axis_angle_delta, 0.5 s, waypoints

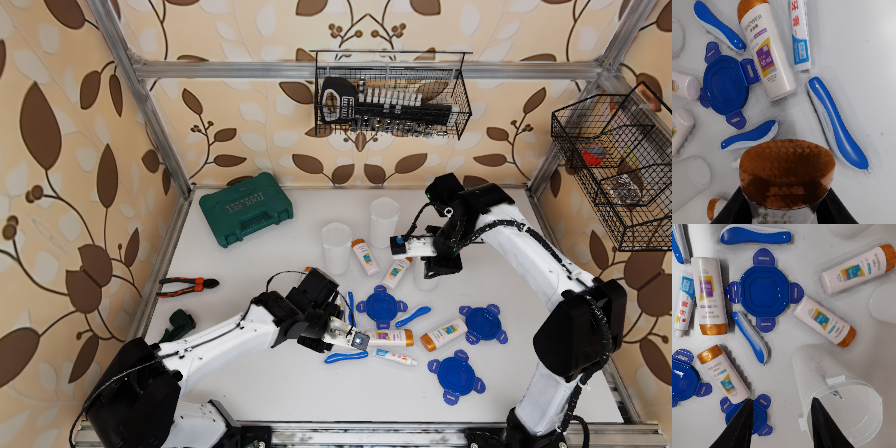R 332 -138 172, 7 22 -97, 100 0 7, 42. L 219 71 87, 24 -42 -87, -86 33 -39, 42. Camera -119 61 887, 63 1 -78, 0 -100 -1

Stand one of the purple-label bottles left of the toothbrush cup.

right position: -3.8 0.2 -8.2; rotation: -0.48 0.05 0.88 22.7; gripper: 4.3
left position: 8.3 7.0 3.7; rotation: -0.94 -0.05 0.34 27.6; gripper: 3.7
